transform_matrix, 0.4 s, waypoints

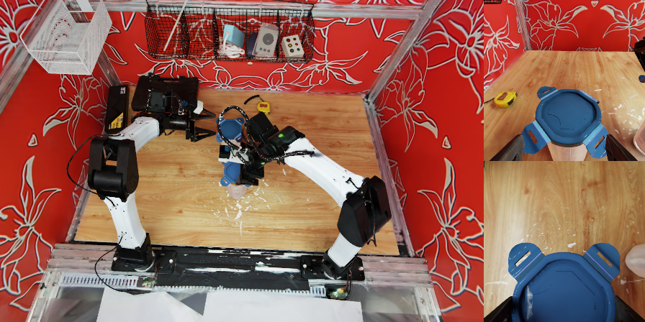R 264 6 159, 1 54 -84, 100 1 1, 86. L 434 109 170, 10 -97 -20, -100 -10 -3, 70. Camera -112 -10 908, 48 1 -88, 4 -100 1
right matrix: -0.012 1.000 0.006 0.264 0.838 0.007 0.545 0.006 0.545 0.011 -0.838 0.159; gripper: 0.086
left matrix: -0.006 -0.995 0.099 0.434 -0.205 -0.096 -0.974 0.109 0.979 -0.027 -0.203 0.170; gripper: 0.070

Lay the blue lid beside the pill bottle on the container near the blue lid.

right matrix: -0.022 1.000 -0.013 0.258 0.828 0.025 0.561 0.007 0.561 0.002 -0.828 0.163; gripper: 0.075
left matrix: 0.009 -0.997 0.078 0.431 -0.179 -0.078 -0.981 0.107 0.984 -0.005 -0.179 0.172
